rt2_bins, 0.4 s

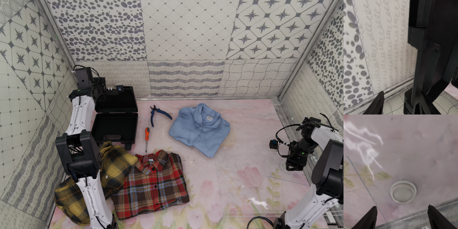R 295 -450 55, 0 0 -100, 86 -50 0, 73. L 607 405 246, 84 0 -55, -55 -1 -84, 49. Camera -112 77 893, 64 0 -77, -1 -100 -1

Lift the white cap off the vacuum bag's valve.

0 126 128 120 130 131 127 54 131 128 129 128 128 128 121
